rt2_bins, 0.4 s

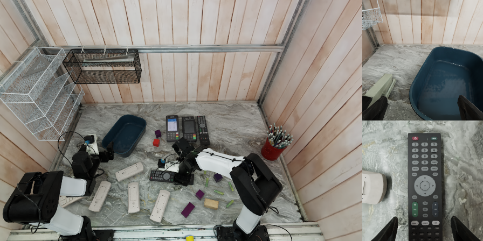R 242 -48 44, 7 40 -91, 99 -15 1, 71. L 381 307 109, 98 -3 -22, -2 -100 3, 93. Camera -138 -68 891, 64 -1 -77, -2 -100 -1

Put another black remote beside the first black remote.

0 128 128 121 128 128 129 57 128 128 128 128 128 128 0
